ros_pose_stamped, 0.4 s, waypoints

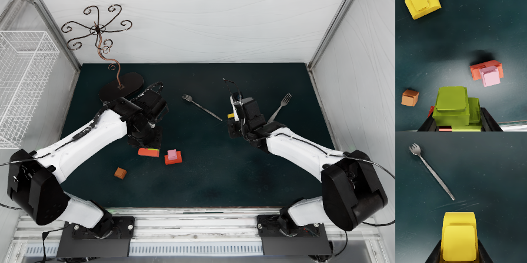R 349 -152 123, 67 16 -73, 25 -97 2, 31. L 251 148 148, 17 -3 -99, -10 -99 1, 46. Camera -115 -15 861, 50 1 -87, -1 -100 -1
right_pose: {position: {x: 0.3487, y: -0.1517, z: 0.1229}, orientation: {x: -0.921, y: -0.122, z: -0.367, w: 0.038}}
right_gripper: {position: 0.0314}
left_pose: {position: {x: 0.2506, y: 0.1483, z: 0.1479}, orientation: {x: 0.995, y: -0.050, z: 0.086, w: 0.009}}
left_gripper: {position: 0.0461}

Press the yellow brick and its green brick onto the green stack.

right_pose: {position: {x: 0.3562, y: -0.1733, z: 0.0711}, orientation: {x: -0.893, y: -0.078, z: -0.442, w: 0.036}}
right_gripper: {position: 0.0000}
left_pose: {position: {x: 0.2567, y: 0.0774, z: 0.1462}, orientation: {x: 0.938, y: -0.041, z: 0.345, w: 0.013}}
left_gripper: {position: 0.0416}
